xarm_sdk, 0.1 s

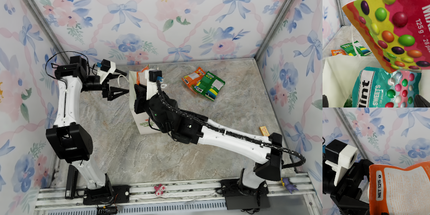R 294 119 407, 85 50 -14, 42 -82 -39, 10. L 379 184 325, 13 -96 -26, -99 -14 1, 83. Camera -103 46 970, 49 0 -87, -5 -100 -2
right.set_servo_cartesian([294.0, 119.0, 407.4, -109.5, -65.5, -41.5])
right.set_gripper_position(95)
left.set_servo_cartesian([378.8, 183.9, 324.7, 177.2, -75.1, -79.1])
left.set_gripper_position(760)

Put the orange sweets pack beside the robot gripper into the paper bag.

right.set_servo_cartesian([308.8, 123.4, 409.3, -104.8, -64.2, -41.8])
right.set_gripper_position(69)
left.set_servo_cartesian([378.7, 183.9, 324.7, 177.1, -75.0, -79.0])
left.set_gripper_position(740)
